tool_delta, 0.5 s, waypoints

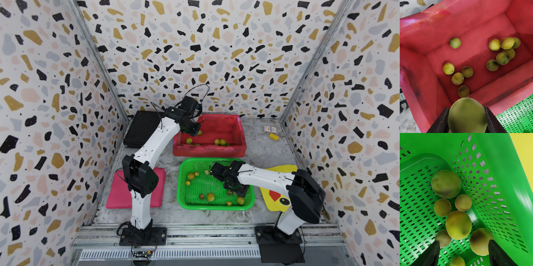R 204 814 319, 31 93 18, 83 -18 -52, 55. L -24 641 554, 22 86 46, 88 3 -48, 40. Camera 891, 1 77 64, 100 -2 0

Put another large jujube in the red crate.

R496489540504495498501 L515484589502500503495
